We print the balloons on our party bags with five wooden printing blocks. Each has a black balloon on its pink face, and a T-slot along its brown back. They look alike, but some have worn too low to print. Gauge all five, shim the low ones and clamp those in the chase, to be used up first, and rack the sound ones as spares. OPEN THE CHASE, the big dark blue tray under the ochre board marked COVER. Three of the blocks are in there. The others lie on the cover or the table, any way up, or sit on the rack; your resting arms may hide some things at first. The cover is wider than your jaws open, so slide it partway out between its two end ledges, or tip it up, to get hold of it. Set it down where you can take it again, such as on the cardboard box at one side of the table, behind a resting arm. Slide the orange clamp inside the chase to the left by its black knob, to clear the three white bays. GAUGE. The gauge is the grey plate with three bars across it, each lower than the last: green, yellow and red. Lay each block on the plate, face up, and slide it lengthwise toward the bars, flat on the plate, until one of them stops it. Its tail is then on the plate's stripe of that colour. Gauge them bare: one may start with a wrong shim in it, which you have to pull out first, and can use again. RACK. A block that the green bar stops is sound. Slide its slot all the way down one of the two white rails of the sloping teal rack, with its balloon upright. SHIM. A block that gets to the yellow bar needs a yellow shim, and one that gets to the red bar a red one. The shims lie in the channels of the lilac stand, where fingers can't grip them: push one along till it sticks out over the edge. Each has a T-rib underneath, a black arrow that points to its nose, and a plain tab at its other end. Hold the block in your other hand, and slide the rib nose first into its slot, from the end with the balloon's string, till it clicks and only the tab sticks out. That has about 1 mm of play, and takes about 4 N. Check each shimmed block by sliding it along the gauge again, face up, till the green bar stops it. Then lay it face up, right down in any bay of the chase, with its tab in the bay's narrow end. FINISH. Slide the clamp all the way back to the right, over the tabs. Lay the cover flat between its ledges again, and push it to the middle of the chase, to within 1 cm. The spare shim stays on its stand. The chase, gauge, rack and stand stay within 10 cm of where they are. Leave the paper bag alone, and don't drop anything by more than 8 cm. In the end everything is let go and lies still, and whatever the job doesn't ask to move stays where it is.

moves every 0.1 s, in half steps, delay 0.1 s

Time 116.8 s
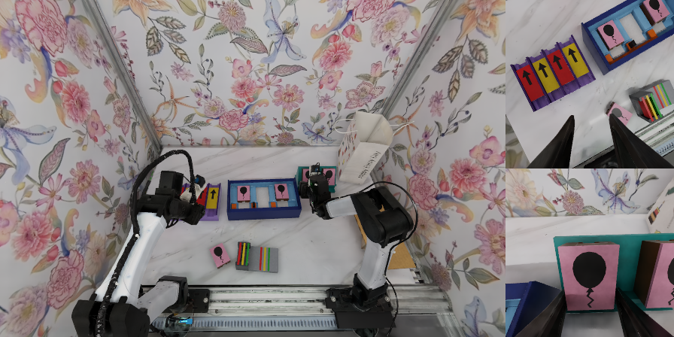C550 R560709401498554584600502501064 L446675345524587542589498454049

R495486506
R495488506
R495488506
R495488506
R495488506
R498476490
R499466475
R501432457
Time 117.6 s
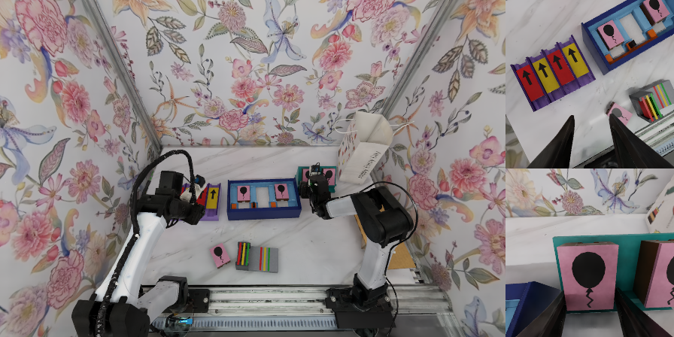C550 R560709401498555584600502501063 L446675345524587542589498454049

R505400447
R507360460507502501500
R510344468507502501500
R475384466479500499510
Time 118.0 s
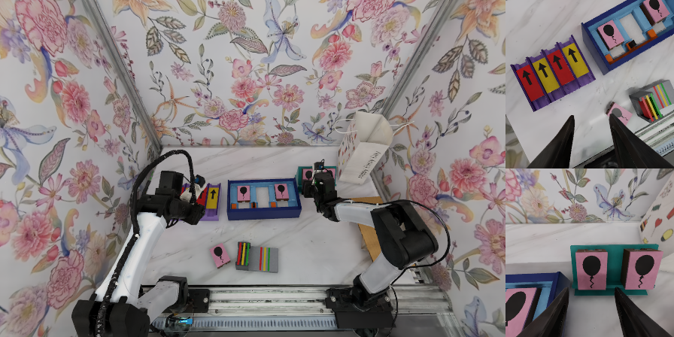C550 R559693394496553584600503504063 L446675345524587542589498454049

R438422462455496502510
R400494446428494499505
R391560427408494494500
R402616415399500486500
